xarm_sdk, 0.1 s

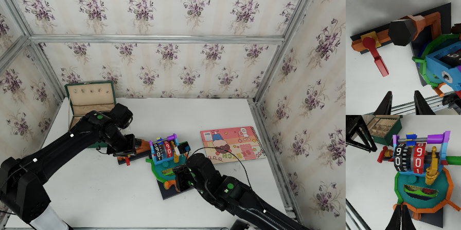R 210 -85 177, 56 55 -62, 52 -82 -25, 0. L 292 95 153, 10 -26 -96, 4 -96 27, 30. Camera -113 -62 867, 65 -1 -76, 0 -100 2
right.set_servo_cartesian([210.0, -85.2, 176.6, -158.0, -47.8, 15.6])
right.set_gripper_position(0)
left.set_servo_cartesian([292.1, 95.3, 153.2, 164.6, -4.8, 3.6])
left.set_gripper_position(288)

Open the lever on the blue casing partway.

right.set_servo_cartesian([210.0, -85.2, 176.7, -157.9, -47.8, 15.6])
left.set_servo_cartesian([293.2, 109.8, 140.8, 170.7, -8.3, 12.1])
left.set_gripper_position(290)
